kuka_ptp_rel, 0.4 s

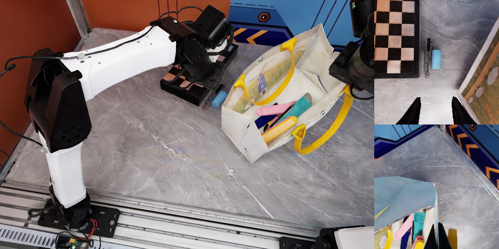R joints 13 82 92 -71 24 42, 332 -299 281, 53 -31 -79, -55 -83 -5, 4. L joints -38 109 99 -50 -4 -17, 379 19 174, 44 -25 -86, -38 -92 7, 42. Camera -120 3 687, 55 9 -83, 16 -99 0

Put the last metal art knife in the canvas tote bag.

R: GRIP(0.0)
L: PTP_REL {A1 -0.07, A2 2.24, A3 -6.00, A4 6.13, A5 -0.88, A6 0.27}
L: GRIP(42.1)
